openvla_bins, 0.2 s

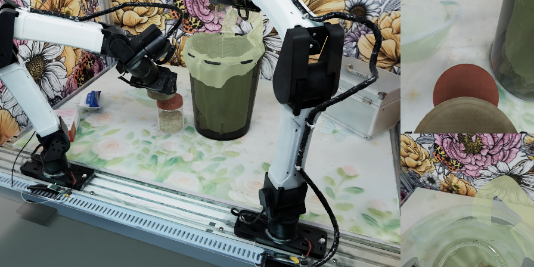R 85 -353 958, -8 -19 98, 98 13 11, 80. L -113 -135 1069, 29 24 93, 90 26 -35, 79. Camera 668, 0 -82 -57

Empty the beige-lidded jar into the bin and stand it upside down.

128 128 127 127 128 128 106 128 128 128 128 128 128 102
